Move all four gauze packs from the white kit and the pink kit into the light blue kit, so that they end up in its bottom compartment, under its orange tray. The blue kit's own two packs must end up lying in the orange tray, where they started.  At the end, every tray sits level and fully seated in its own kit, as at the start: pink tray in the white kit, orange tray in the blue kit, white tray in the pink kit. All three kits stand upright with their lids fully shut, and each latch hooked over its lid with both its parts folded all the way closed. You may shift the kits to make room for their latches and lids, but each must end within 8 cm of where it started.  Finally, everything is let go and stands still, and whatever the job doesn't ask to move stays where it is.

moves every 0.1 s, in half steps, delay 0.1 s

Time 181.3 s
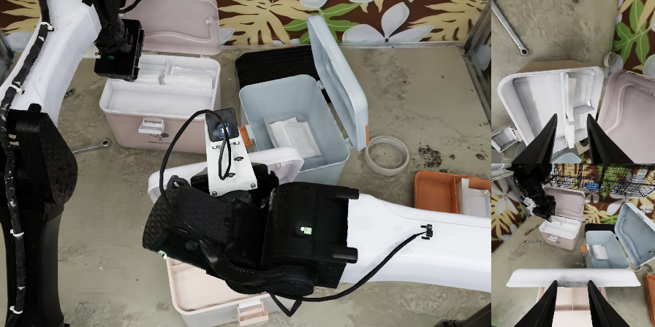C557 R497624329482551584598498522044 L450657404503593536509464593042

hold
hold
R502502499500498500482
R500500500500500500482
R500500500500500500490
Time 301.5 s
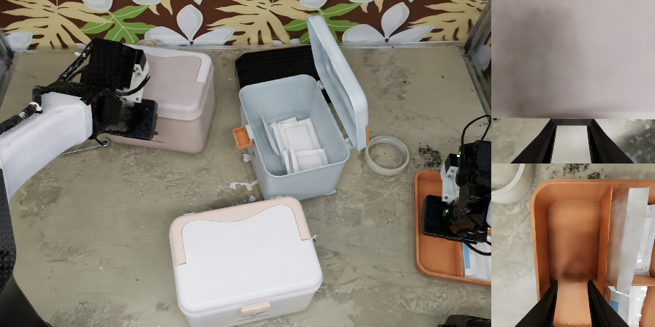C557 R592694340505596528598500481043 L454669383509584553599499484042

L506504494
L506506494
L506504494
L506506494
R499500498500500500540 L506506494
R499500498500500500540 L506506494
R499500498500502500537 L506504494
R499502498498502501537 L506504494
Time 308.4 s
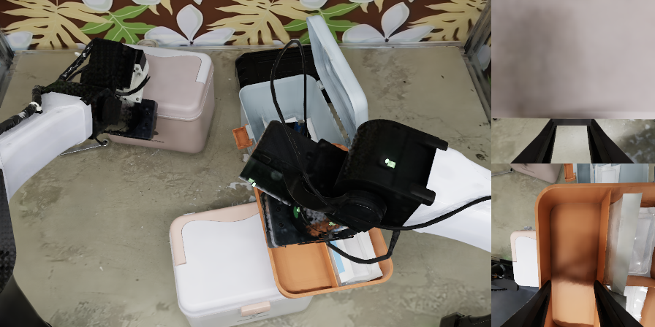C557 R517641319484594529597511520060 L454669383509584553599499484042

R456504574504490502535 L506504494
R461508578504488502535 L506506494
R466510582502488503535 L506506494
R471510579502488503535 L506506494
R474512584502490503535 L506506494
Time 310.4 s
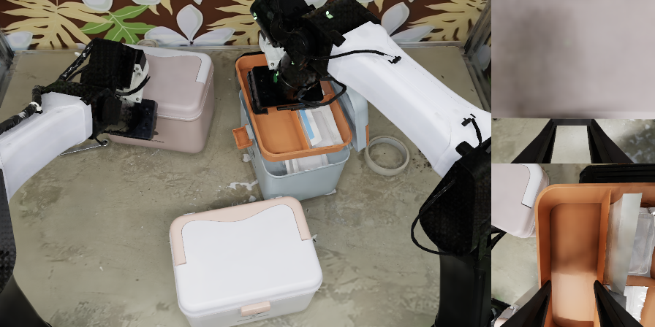C557 R513649375478593530596515525060 L454669383509584553599499484042

R497538511503496508535 L506506494
R497522511505496509535 L506506494
R496512512508498509535 L506506494
R494504513510498508535 L506506494
R495502510510498508535 L506506494
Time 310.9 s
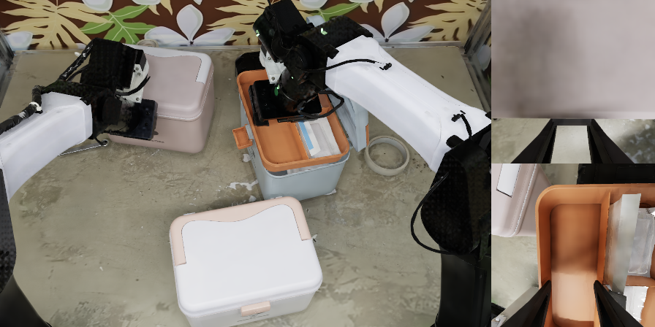C557 R515657375478594527595515526060 L454669383509584553599499484042

R498508508507498507535 L506506494
R499510503506498506535 L506504494
R501500497503496505535 L506506494
R504494491503496505535 L506506494
R505498492494496501535 L506506494
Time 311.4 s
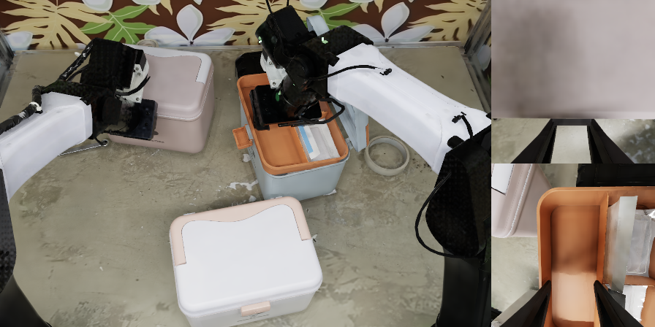C557 R515660375476593528595516526061 L454669383509584553599499484042

R504506495487496498535 L506506494
R511504498487496498535 L506506494
R517514501487496498535 L506506494
R523526500489496497535 L506504494
R524526501491496496535 L506504494
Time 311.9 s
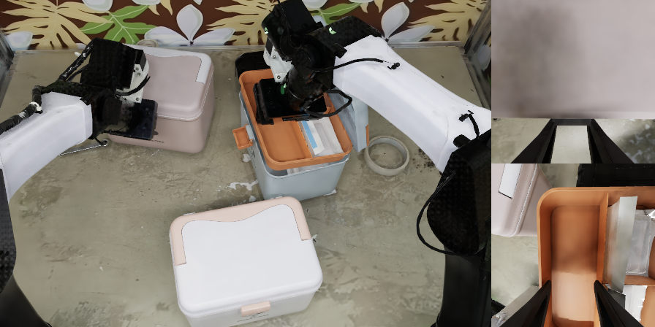C557 R517657375476594526595518526061 L454669383509584553599499484042

R513530502495496491535 L506506494
R506536499498496485535 L506506494
R504544500499498479535 L506506494
R508552502499500475535 L506504494
R507554500500500477535 L506506494
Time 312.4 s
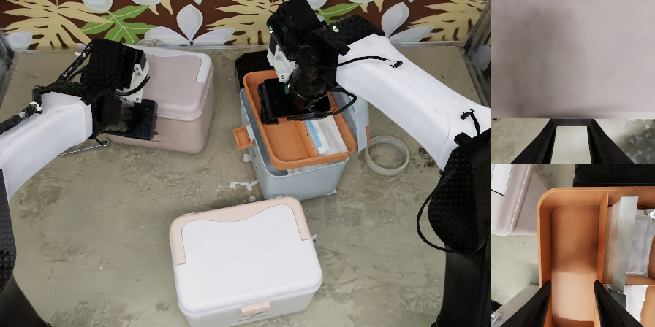C557 R518659375478594526595515527061 L454669383509584553599499484042

R508552502499500479535 L506504494
R508544502501500483535 L506506494
R509546504499502484535 L506506494
R509550504499502484535 L506506494
R507550503499502484535 L506506494
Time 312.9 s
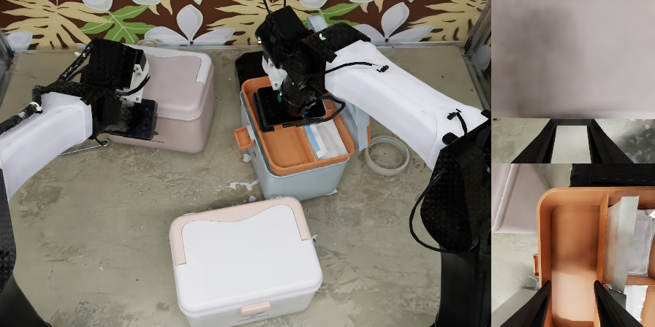C557 R518662375484595527596508528061 L454669383509584553599499484042

R507546503499502487535 L506506494
R509542504499502487535 L506506494
R508536502498502489535 L506504494
R508534502498502489534 L506506494
R508534502496502490535 L506506494
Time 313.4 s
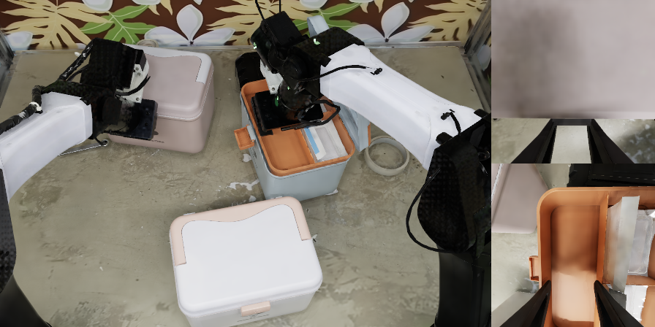C557 R517664375486595527596506528061 L454669383509584553599499484042

R508534502496502490535 L506506494
R508530502497502492535 L506506494
R508520502499502494534 L506504494
R508512497498500497534 L506506494
R508510497498500497534 L506504494
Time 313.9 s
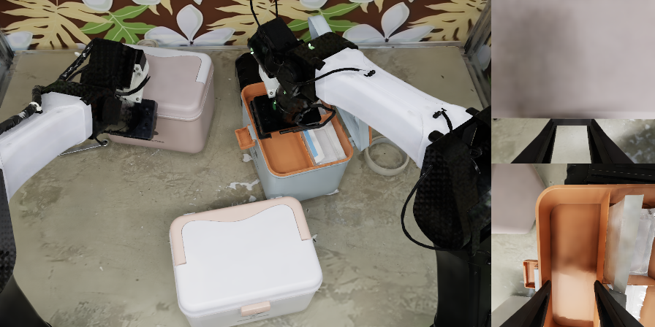C557 R518666376488595527596504528061 L454669383509584553599499484042

R508510497498500497534 L506506494
R505510497498500497534 L506506494
R505510497498500497534 L506504494
R505508497498500497534 L506506494
R505508497498500497534 L506506494
R505508497498500497534 L506506494
R505508497498500497534 L506504494
R505508497498500497534 L506506494
R505508497498500497534 L506504494
R505508497498500497534 L506506494
R505508497498500497486 L506504494
R505508497498500497486 L506506494
R505508497498500497488 L506504494
R494496499 L506506494
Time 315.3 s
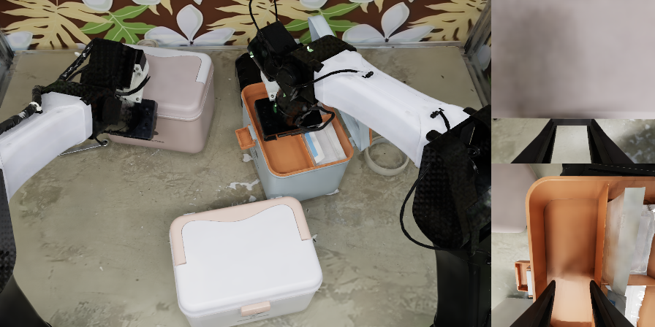C557 R519669375492596526596500527049 L454669383509584553599499484042

R493486500 L506506494
R493486500 L506506494
R493486500 L506504494
R493486500 L506506494
R493486500 L506506494
R493486500 L506506494
R492486503 L506504494
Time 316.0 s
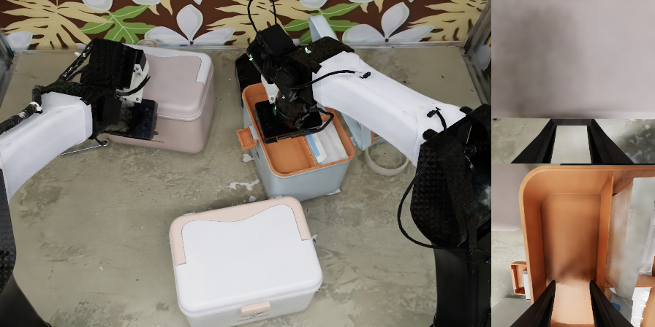C557 R519669375492596525596500527049 L454669383509584553599499484042

R492488503 L506506494
R493490504 L506506494
R495492503 L506504494
R497492502 L506506494
R498492504 L506504494
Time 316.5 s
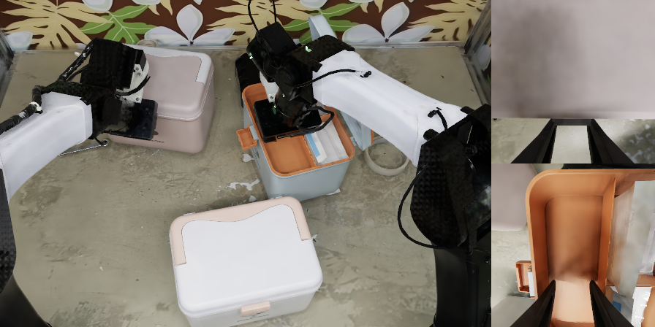C557 R518669375491596525596502528049 L454669383509584553599499484042

R499494503 L506506494
R499494503 L506506494
R499494503 L506506494
R499494503 L506506494
R499494503 L506506494
R498494501 L506506494
R498496501 L506504494
L506504494
L506506494
L506506494
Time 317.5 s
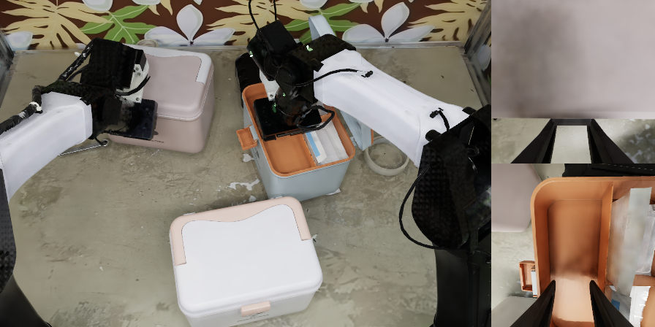C557 R518668375490596526596502528049 L454669383509584553599499484042

L506506494
R502476499 L506506494497504502514
R502450499 L506506494497504502514
R499432491 L507504496497504502511
R501430478 L511480503506504499500
R506452445491498494500 L510450501512504497500
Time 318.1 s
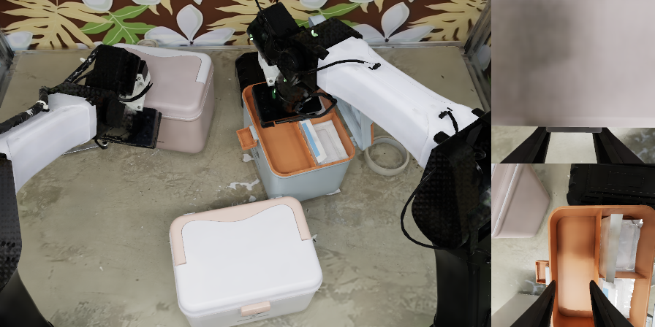C557 R517657378487594531596504528049 L453675381508588547599500484055

R502466416489494490500 L509434492512502497500
R500472401489492490500 L506422482512502497500
R508474399489494490500 L513418483514504496500
R521476405489496490500 L521420485514508496500
R529478409491498489500 L530426488513510494500
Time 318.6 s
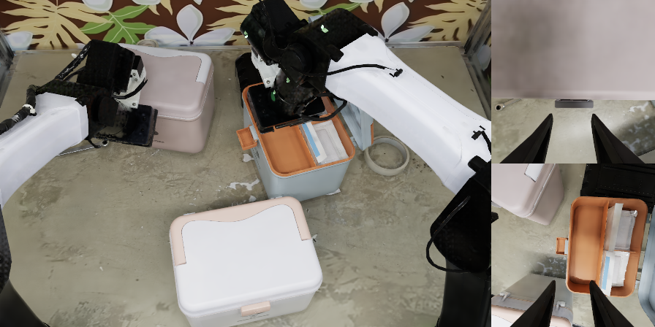C557 R515646363485595528593504535049 L453667377508587549599500484055

R526492435491500489500 L525438494511508495500
R535490438491498489500 L544428506518514491500
R545488439491498489500 L562420513523522488500
R555482429491494489500 L583410517526528484500
R541486441494496490500 L568416519525524487500
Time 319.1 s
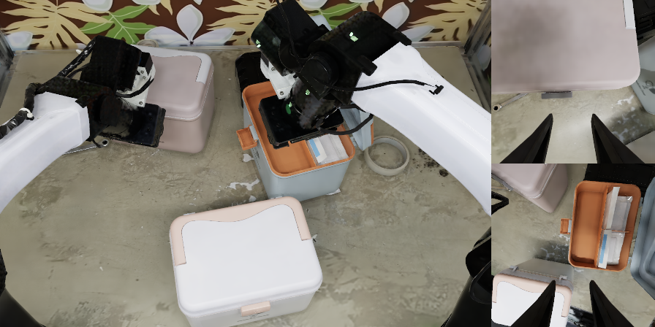C557 R521639351485595528593504537049 L461663376515586549597497476055

R550486448495494491500 L569414521527524486500
R559492454494492490500 L575414522528526485500
R574492452491490489500 L587408524529532482500
R560496463492492491500 L573416523528526485500
R567500471493494493500 L574420525527526483500
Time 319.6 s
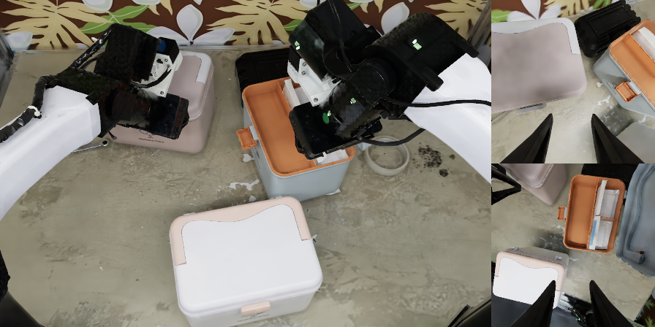C557 R531631344483594530591503541049 L473654377529580552592492461055

R572508476492494491500 L577426523526528484500
R585510478492494491500 L590420524527532483500
R564508482493494493500 L576432524524526485500
R562514485493492493500 L575438522524526485500
R567522494493492493500 L578440520523528484500
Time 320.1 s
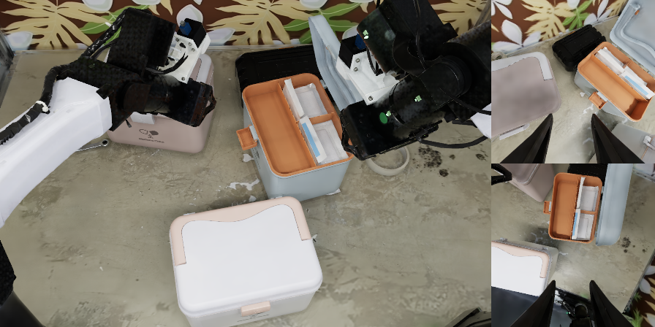C557 R544627342483593533591502541049 L485647379542574553585489449055

R582528499493494493500 L592430523526532481500
R560524498494494494500 L578434520523526484500
R552524501497492495500 L577432518524528483500
R555530509497490495500 L579432517524528483500
R572538517497494495500 L589426518526532481500
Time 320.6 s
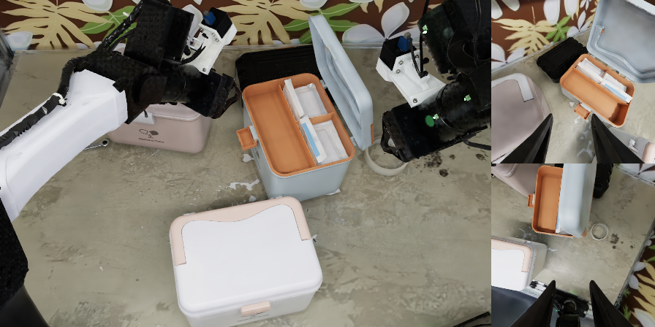C557 R560629342487593534592499540049 L497642381554567551576487437055

R552530515496494498500 L574436513526526484500
R545532519497490499500 L573434511526528484500
R547536523498490501500 L573432511526530481500
R563544527497492502500 L584426514528534480500
R544536522497492502500 L569436509524528483500
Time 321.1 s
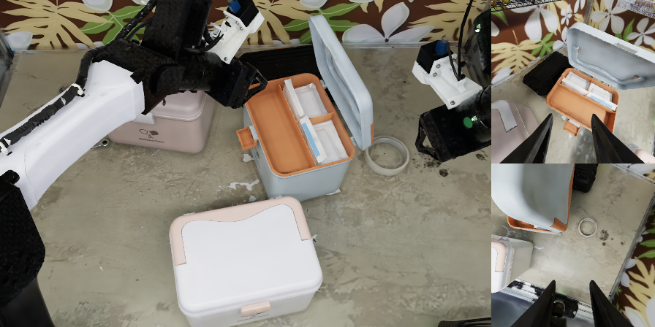C557 R575634346489593534593497538049 L509636382566559547565486425055

R532534525496488505500 L574432506526530481500
R528542527494486506500 L582426503529536478500
R527546525491488508500 L577426507530534479500
R514542519490490506500 L578430504530534479500
R496530512493490507500 L570434499528534480500
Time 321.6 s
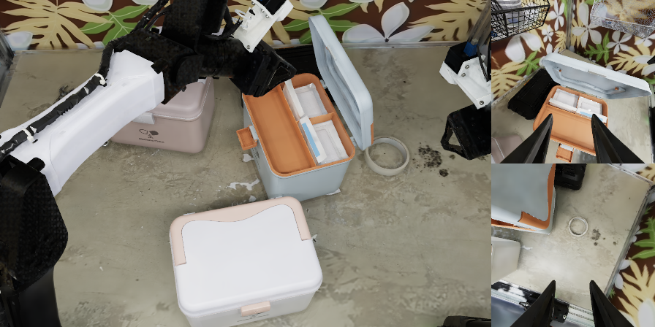C557 R583637349488593535592497539049 L520630384577550539551488415055

R490524506493492507500 L568434500528532480500
R490524504491496505500 L557440498524528483500
R492524503491496505500 L552448496523524484500
R492524503491498505500 L546452495523522484500
R494522501491498505500 L543454497521520485500
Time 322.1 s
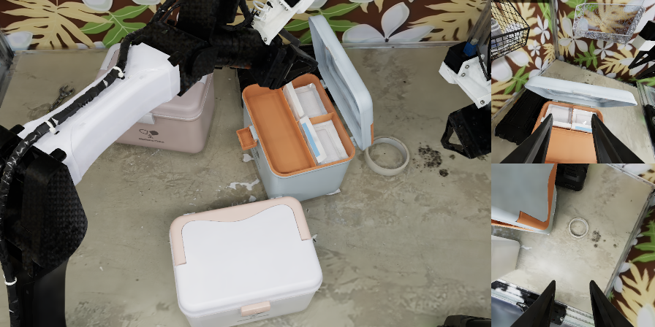C557 R582638350486593534591498542049 L528627384585542532539490408055

R497516502493500504500 L541456498522520486500
R498508501 L538456497520518487500
L537456496520518487500
L537458496520516487500
L533458496519514488500
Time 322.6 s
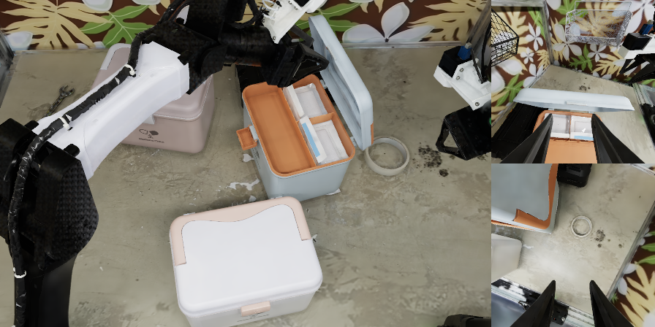C557 R582640350484593532590501543049 L532626384588538527532492406055

L527462498517512489500
L520462497515510491500
L517462497515508491500
L515464498515506491500
L516464499515506491500
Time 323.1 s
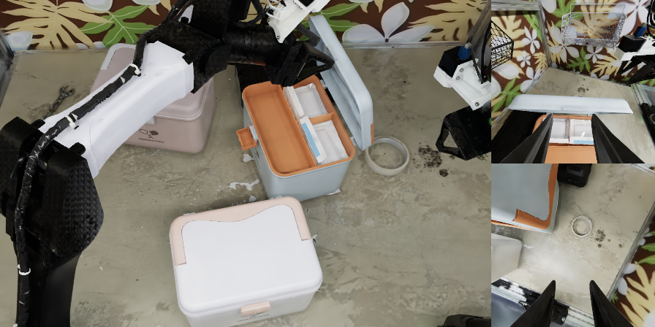C557 R582640350484593532590501543049 L534625384590537525529493405055

L513468499514506492500
L511476498509504495500
L504490500
hold
L498508501
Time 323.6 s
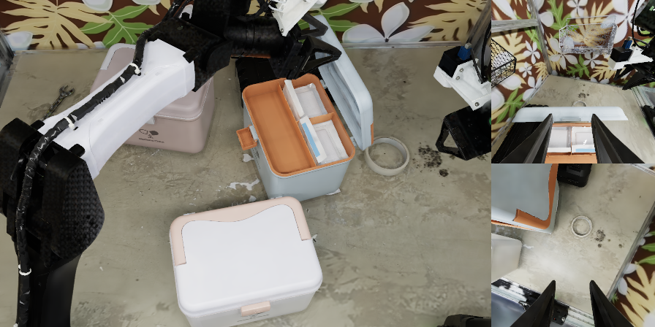C557 R582640350484593532590501543049 L536620384592531525527499404055

L498508501
L498506501
L498504501
L498504501
L498504501
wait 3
L504502502500498500489
L509502506500496500489
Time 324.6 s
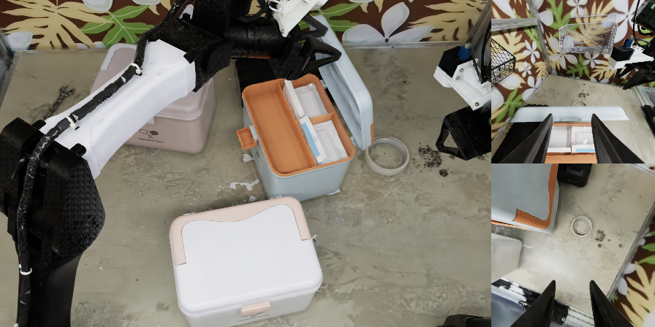C557 R582640350484593532590501543049 L536621384592532525527498404051

L510504508500496500494
L510504508
L506504506
L505502504
L505502504
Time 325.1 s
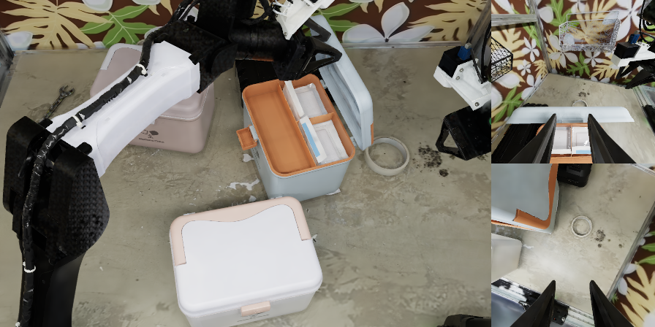C557 R582640350484593532590501543049 L537623384591533525527498404045

L505506504
L505510504
L505516504
L504518502
L504516502
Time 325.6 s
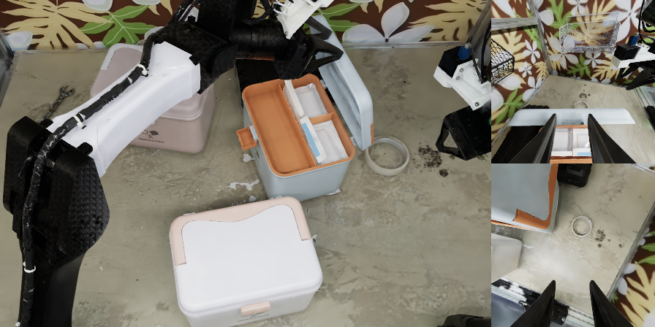C557 R582640350484593532590501543049 L538622385591532525527499404045

L504514502
L504512502
L502512503
L501512502
L501508502
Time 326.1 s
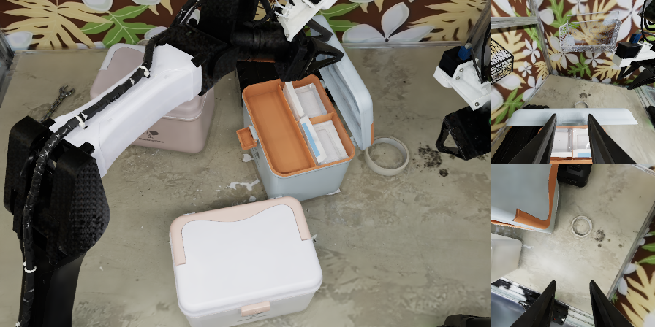C557 R582640350484593532590501543049 L538624385591532526528499404045

L500504500
hold
L500500500500500500481
L499500498500500500481
L499498498500500500490
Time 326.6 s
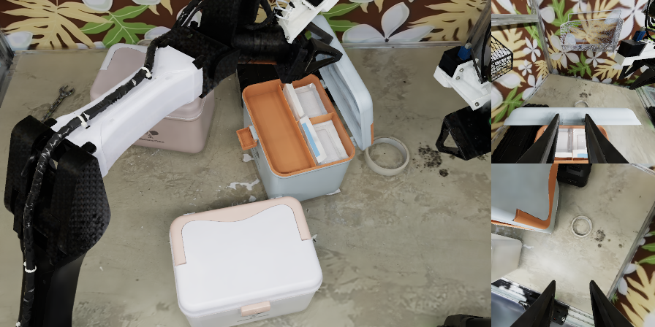C557 R582640350484593532591501543049 L538624385591532526528498404030

hold
hold
hold
L498500501500498500506
hold
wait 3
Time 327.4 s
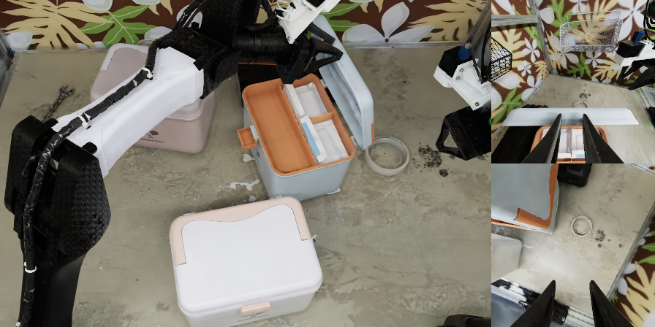C557 R582640350484593532591501543049 L538624385591531526528498404030

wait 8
L484502493502502499508
L470502490504502495500
L459510483504502495500
L455514483503504493500
L455518483503506493500
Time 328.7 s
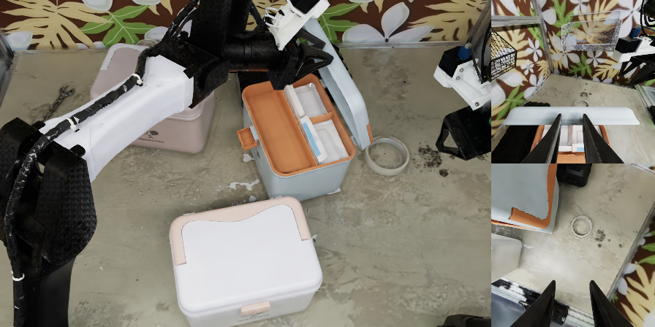C557 R582640350484593532591501543049 L533626383591529528530499405031

L456520482503506493500
L457524484503506493500
L460526485503506493500
L463528485503506493500
L464530487503506493500
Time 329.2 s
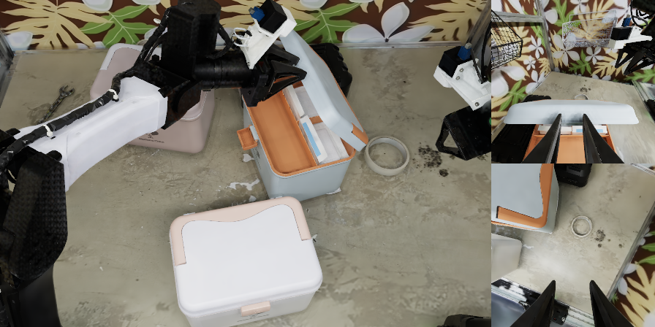C557 R582640350484593532591501543049 L523632380592526528530499404031

L467534488503506493500
L467536488505506492500
L469538488505504492500
L472538489505504492500
L478538490503504493500
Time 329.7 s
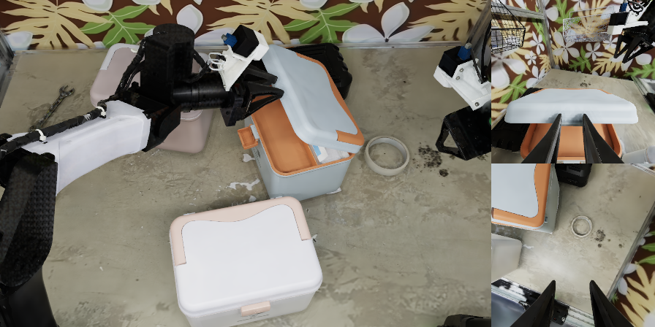C557 R582640350484593532591501543049 L515641378593523529530499404031

L480536491503506493500
L483538492504506495500
L486538492504506495500
L491528494504506495500
L493526497502508496500
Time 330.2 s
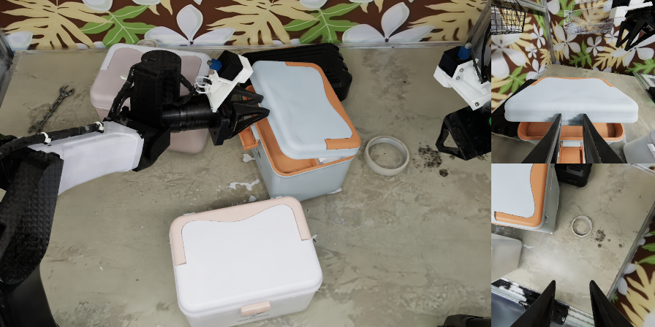C557 R582640350484593532591501543049 L511650376593523530531498405031

L497526499502508496500
L497528499502508496500
L499524498502508496500
L500522500501508497500
L500520500501506497500
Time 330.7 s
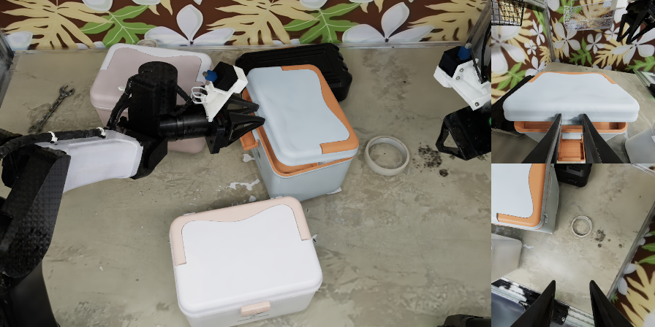C557 R582640350484593532591501543049 L509654376593523529531498405031

L500520500502506496500
L500520500502506496500
L500520500502506496500
L503514501502506496500
L503508501502508496500
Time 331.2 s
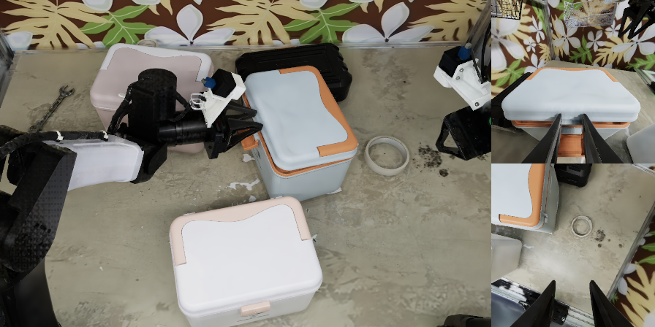C557 R582640350484593532591501543049 L509658375593523530531498405031

L503504501503508498500
L504500500503508498500
L504500500502508496500
L504500500502508496500
L504498500502506496500
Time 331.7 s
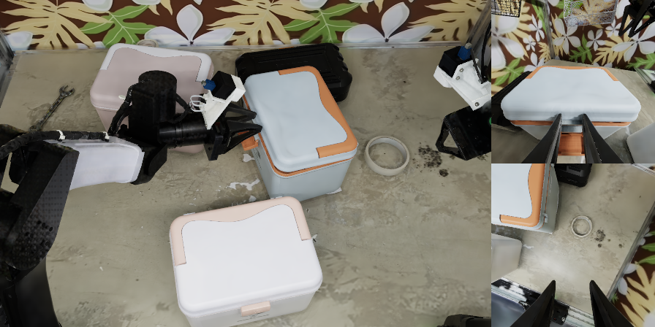C557 R582640350484593532591501543049 L508659375593523529530497405030

L504494500503506498500
L506490501
L506490501
L504488500
L504490500
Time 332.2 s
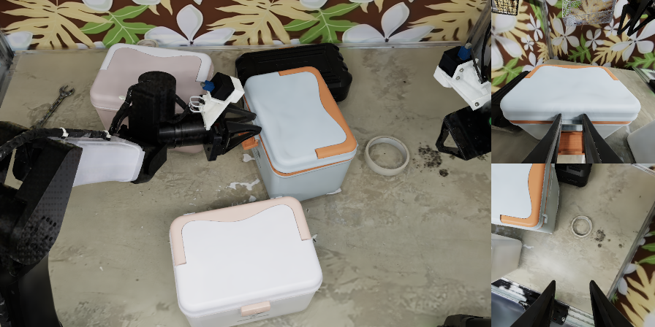C557 R582640350484593532591501543049 L508660376594523527529497404030

L504490500
L503490501
L503492501
L501492502
L501494502
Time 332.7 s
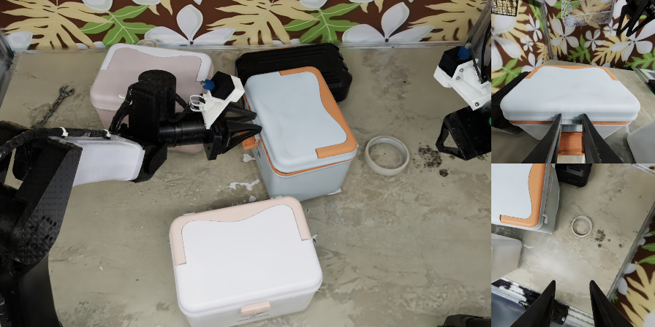C557 R582640350484593532591501543049 L509659376594522527528497404030

L499494503502498499529
L498494501502498499529
L499498503502498499517
L498500504
L498502504
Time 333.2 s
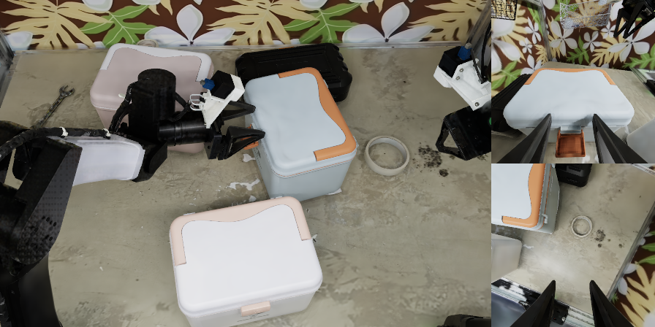C557 R582640350484593532591501542049 L509658375594521526526498404059

L498504504
L497504502
L497504502
L486506499493496516500
L475506494489496532500
L468506489487498543500
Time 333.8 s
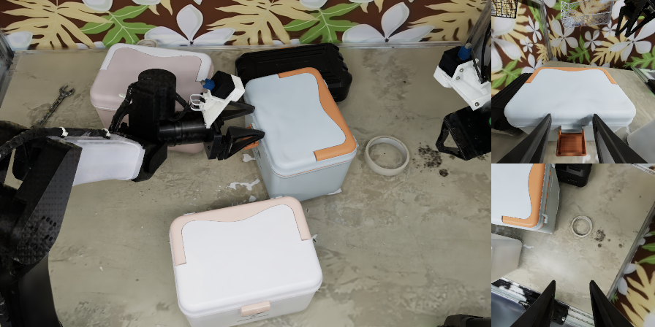C557 R582640350484593532591501542049 L508660375593527526528496404059

L463496485488500550500
L464516484487502551500
L467542481481500549500
L472554477480500543500
L478554476482502535500
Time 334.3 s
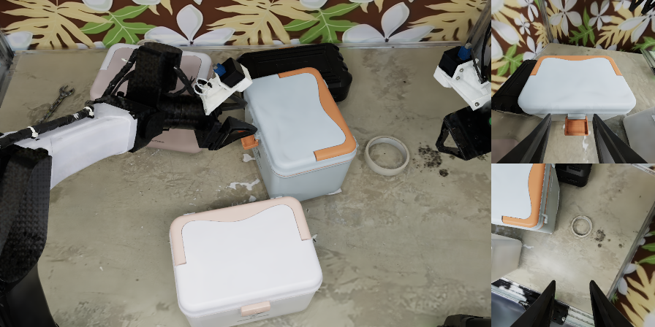C557 R582640350484593532591501542049 L504659376583550526530500404059

L484546482486502527500
L491542485489502523500
L494542487489502523500
L496544490489502523500
L496538490490502518500
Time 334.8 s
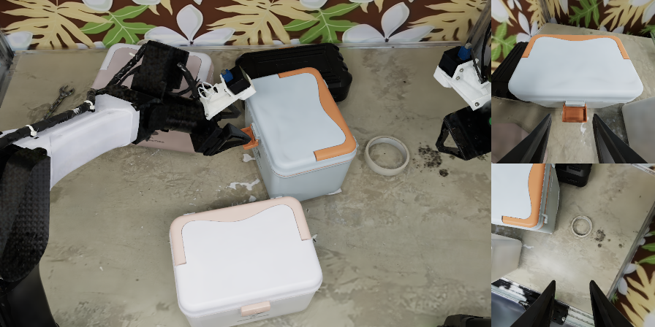C557 R582640350484593532591501542049 L502663375575561524530500405059

L496532490491502512500
L494524490491502508500
L497520492493504507500
L499518494493504504500
L499518494495504503500
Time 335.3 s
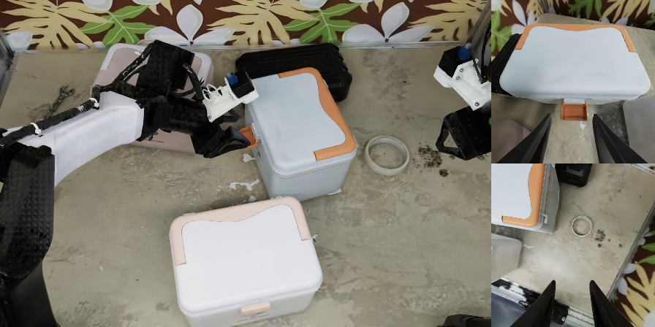C557 R582640350484593532591501542049 L502665375573565523530500405059

L499516494495502503500
L499510494
L500504496
hold
hold
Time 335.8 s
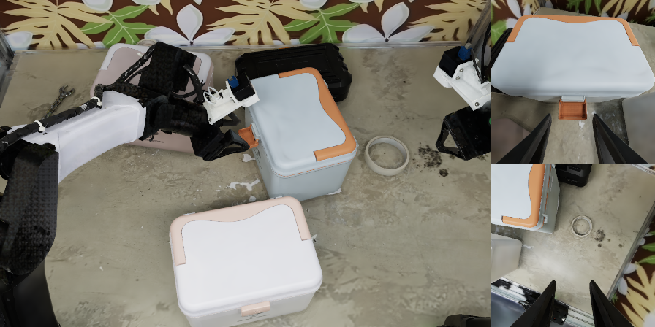C557 R582640350484593532591501542049 L501667374572566521529498404059

hold
L506504501505500485500
L508508502508500471500
L512512500511502460500
L514504503513500452500
L516488514519500446500
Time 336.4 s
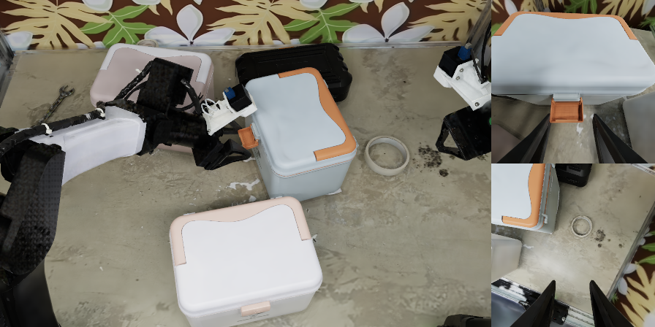C557 R582640350484593532591501542049 L503672372579557521528497404059

L517484516519500443500
L516484514521500442500
L515480512521500442500
L510470508518500456500
L504460507514500470500
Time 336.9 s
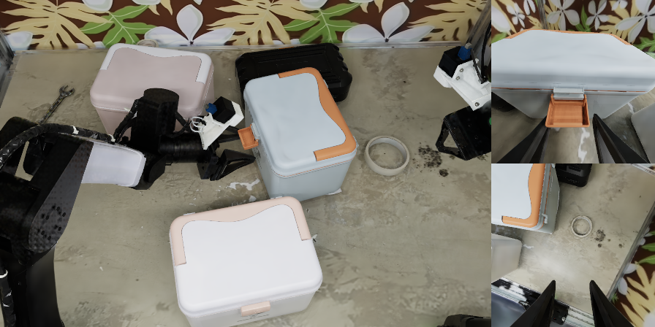C557 R582640350484593532591501542049 L505676373592531525528495404059

L500454504513500480500
L497466502509500488500
L494480499505500492500
L492490498
L493492497
